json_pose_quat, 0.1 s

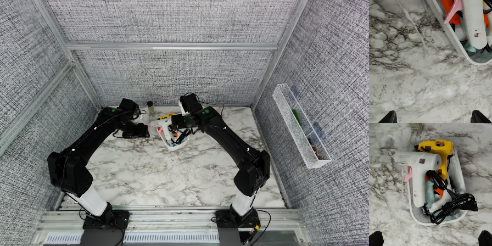R 390 -46 262, 54 35 -76, 34 -92 -19, 88. L 354 165 193, 25 -25 -94, -10 -97 23, 72. Camera -126 -52 881, 63 -1 -77, -1 -100 0
{"right": {"position": [0.390, -0.046, 0.262], "rotation": [0.146, -0.930, -0.132, -0.311], "gripper": 0.088}, "left": {"position": [0.354, 0.165, 0.193], "rotation": [0.121, 0.983, -0.037, 0.130], "gripper": 0.072}}

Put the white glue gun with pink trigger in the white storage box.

{"right": {"gripper": 0.089}, "left": {"position": [0.384, 0.131, 0.182], "rotation": [0.126, 0.981, 0.029, 0.141], "gripper": 0.071}}
